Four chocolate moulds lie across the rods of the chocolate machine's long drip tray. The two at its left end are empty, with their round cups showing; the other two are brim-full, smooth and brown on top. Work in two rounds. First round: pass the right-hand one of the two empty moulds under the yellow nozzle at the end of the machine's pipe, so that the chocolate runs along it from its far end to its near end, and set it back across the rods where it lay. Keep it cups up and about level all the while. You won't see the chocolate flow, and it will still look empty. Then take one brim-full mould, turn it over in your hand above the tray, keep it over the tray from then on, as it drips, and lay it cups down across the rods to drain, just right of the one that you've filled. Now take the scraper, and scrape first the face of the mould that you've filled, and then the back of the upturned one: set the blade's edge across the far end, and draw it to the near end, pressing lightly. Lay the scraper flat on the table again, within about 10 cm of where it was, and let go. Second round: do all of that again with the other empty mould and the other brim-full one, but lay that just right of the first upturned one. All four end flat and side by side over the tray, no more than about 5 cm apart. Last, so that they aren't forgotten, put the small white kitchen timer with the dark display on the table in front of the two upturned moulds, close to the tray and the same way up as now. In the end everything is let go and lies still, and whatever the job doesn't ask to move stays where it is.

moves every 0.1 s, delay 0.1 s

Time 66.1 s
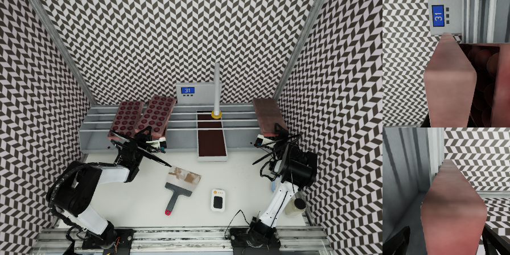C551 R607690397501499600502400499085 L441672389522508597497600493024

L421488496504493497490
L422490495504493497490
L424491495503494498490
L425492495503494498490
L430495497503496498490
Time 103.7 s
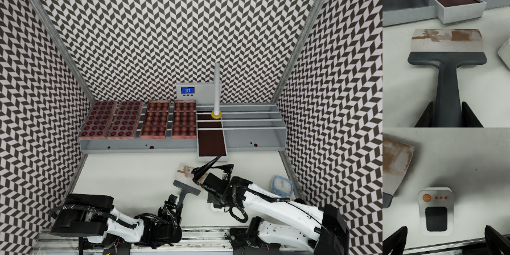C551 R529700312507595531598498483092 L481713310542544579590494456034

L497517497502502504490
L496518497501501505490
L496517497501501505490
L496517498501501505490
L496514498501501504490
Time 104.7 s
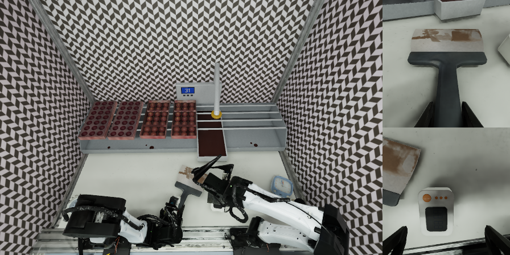C551 R529700312507595531598498483092 L483717310543543579589492456034

L493510498501501505490
L495507498501501504490
L497505498
L498504499
L499503499
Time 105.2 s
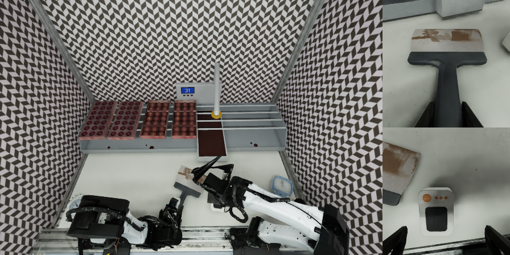C551 R529700312507595531598498483092 L481719310542544580589497455034

L499503499
L499503499
L499503499
L499503499
L499503499
L499502499
L499502499
L499502499
L499502499
L499502500
L499502500
L500502500
L500502499
hold
R498503500 L500501500500500500540
R495505501 L500501500500500500540
R491512501 L500500501500500500539
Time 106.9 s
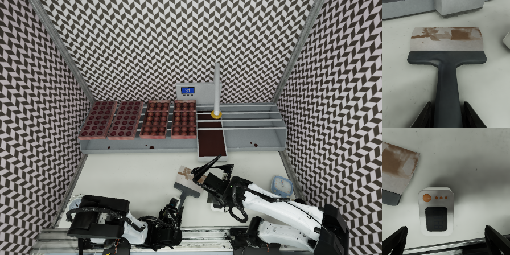C551 R529700312507595531599498483092 L481720309542544579589497454055

R488518501500499500500 L499500500500500500508
R488525502 L499497500
R488529503 L499494500
R490530503501502502500 L499485501
R492531503502502503500 L500476501
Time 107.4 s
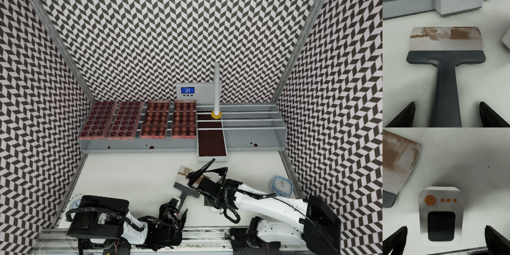C551 R526708311509595530599495486092 L481720309542545579589498454078

R493527504502502504500 L502466501
R494524504502502504500 L504459502502499497500
R493517504502502504500 L506461502503498496500
R494513504502502503500 L505467503503498497500
R496507503502502503500 L504477503503498497500
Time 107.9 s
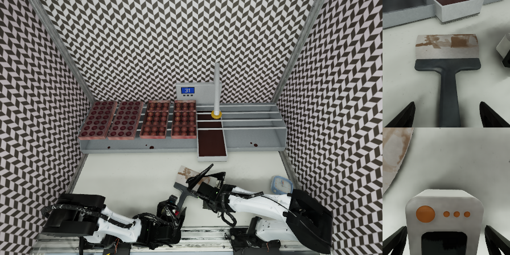C551 R525718312509595530599495486092 L480711309541548578589499454078

R497504502501502502500 L504482503503499497500
R499502501501502502460 L506483502503499495500
R500502500500502501460 L508482502503499493500
R501502500500502500468 L510481502503499492500
R501502499500502500481 L510481502503499492500
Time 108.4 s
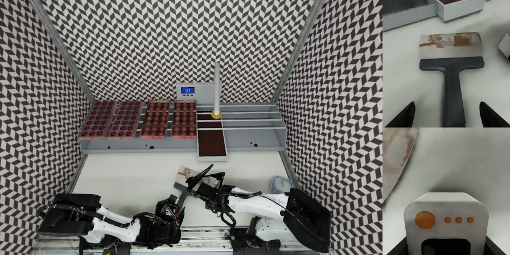C551 R524719312507595531599498485061 L479711309539549578589502454078

R501502499500501500482 L510482502503499492500
R502502499500501500482 L508486502503499494500
R502497499 L504491502503499497500
R502492499 L501495502
R502481499 L500498501
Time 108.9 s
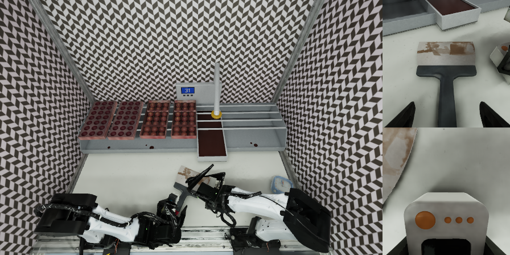C551 R524719312507595532599498484061 L481707309542545579589497454078

R501472500
R498470502
R496470503
R499474501
R500476500
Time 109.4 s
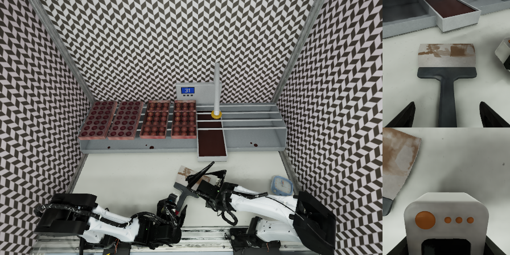C551 R524713312508595531599497484061 L481706310542544579589497455078

R498477501
R498478501
R498481502
R498481502
R497481502
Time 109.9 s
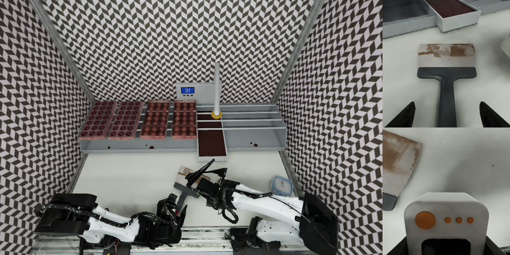C551 R525708312509595530599496483061 L481706310542544579589497455078

R496480502
R496482502
R496485502
R497487502
R496488503
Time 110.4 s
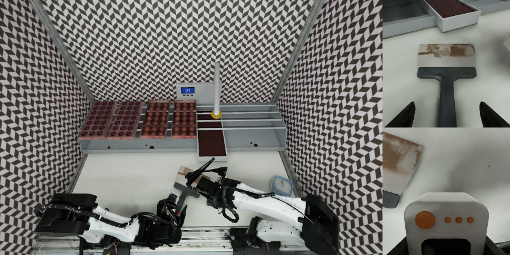C551 R525706312510595530599495483061 L481706310542544579589497455078

R496488503502499503490
R495488503502499503490
R496490503502499503490
R498494502
hold
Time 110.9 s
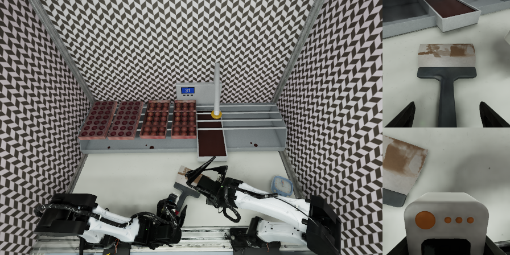C551 R524703312507595531599498483061 L481706310542544579589497455078

hold
hold
hold
hold
R493495499 L496500507498499502500
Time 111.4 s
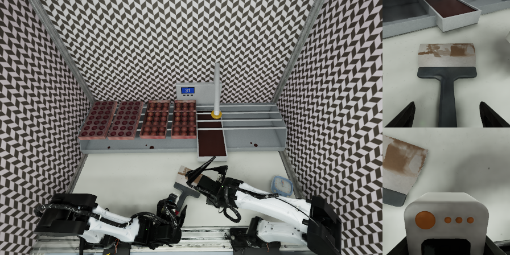C551 R524703312507595531599498484061 L481706310542544579589498455078

R486491497 L491499513497499504500
R478484499500497500490 L478496526493499509500
R475482501499495499490 L467493538490498513500
R481484515499487498490 L450491543485500518500
R487487526500479497490 L439495541481503522500
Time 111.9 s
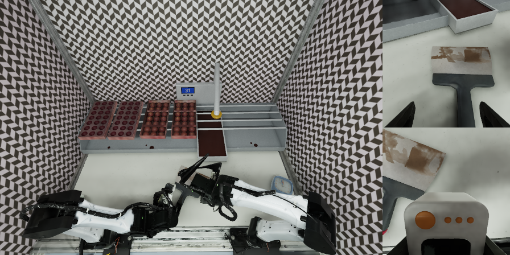C551 R516697313503594533599500490061 L474703320534551579592500461078

R500495541499468496490 L431495528478508520500
R507500553499459497490 L428495514477512518500
R508502561500452498490 L429495494477516513500
R503502563500445500490 L432493480478517508500
R486502558501444502490 L446493469482518503500
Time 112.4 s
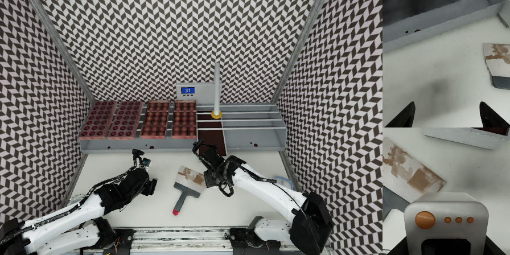C551 R522694331498595530598496521061 L443695334521571567594506465078

R473502554502446503490 L458493463485519499500
R450505541502452504490 L477497464488519498500
R434507531501460505490 L489498469491517497500
R417510521501469505490 L503500478494515496500
R407512514500475505490 L508500487496512497500
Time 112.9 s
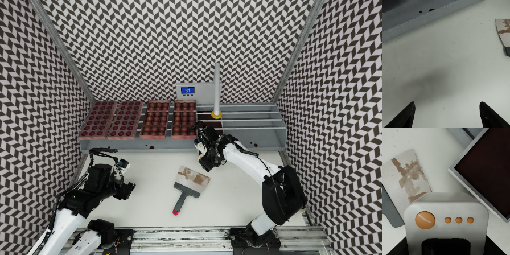C551 R512696349484596524573495568061 L425691326526579556590501457078

R406515512500480505490 L508499494498508497500
R411517513499485505490 L507497498500505497500
R425523516499490504490 L506496500501503497500
R434528517498493504490 L505496501502502497500
R449535516497496503490 L503496502502501498500
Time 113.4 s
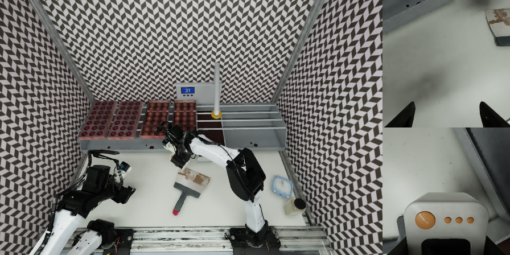C551 R479701356477595521554495584061 L426691323531581551587498451078

R457539517497498502490 L502496502
R468539513497500502490 L501497502
R473536511498500503490 L500497502
R481531504498500503490 L500498502
R484526502499501504490 L500499502
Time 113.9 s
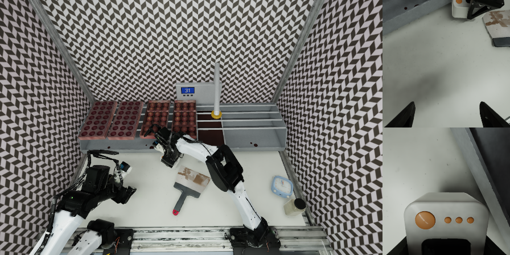C551 R467713362478596518551495586061 L427691323532580551586497450078

R487520501499501504490 L500499502
R488518500499501504490
R491518497498501503490
R493519496497501502490
R494519494496501501490
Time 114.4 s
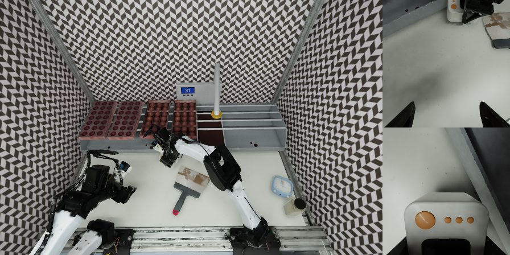C551 R465715364475595521551495586061 L427690323533579552586497450078

R495520494496501501490
R495519493496501501490
R495518494496501501490
R496516494496500501490
R497512494497500501490
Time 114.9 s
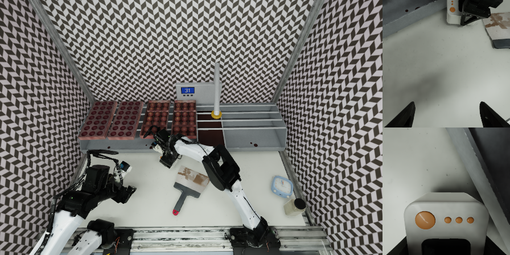C551 R464718364475595520552496585061 L427690323533579552586497450078

R499505496
R500504496
R502504496
R501504496
R501504496
R502503496
R502504496
R501503496
R501503496
R502504496
R502503496
R502503496498500499528
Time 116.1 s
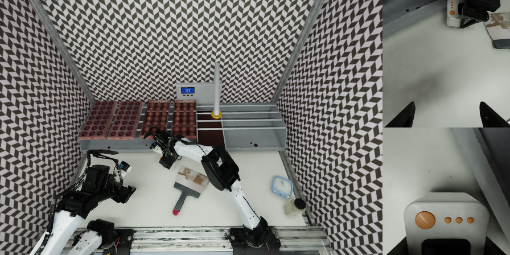C551 R463719363474595519552497585061 L427690323532579552587498450078

R501503496498500499528
R501503497499500499520
hold
R502499502
R502498503
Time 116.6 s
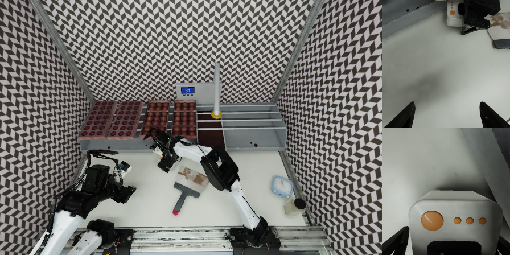C551 R463720362474595517552499585087 L427690323532579552587498450078

R505495501
R508492499
R517484494
R524473491
R541463481
R548452478
R560444475504499503500
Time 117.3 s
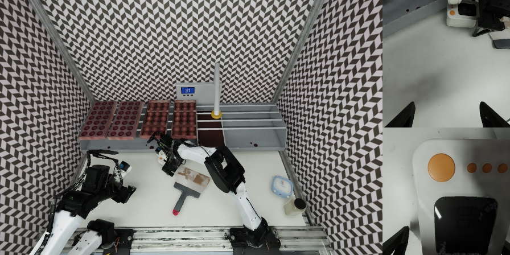C551 R472719354478597514552500585087 L427690323532579552587498450078

R565442474506499505500
R564450473505498504500
R560459472504497503500
R544469480503496503500
R533478483502496502500
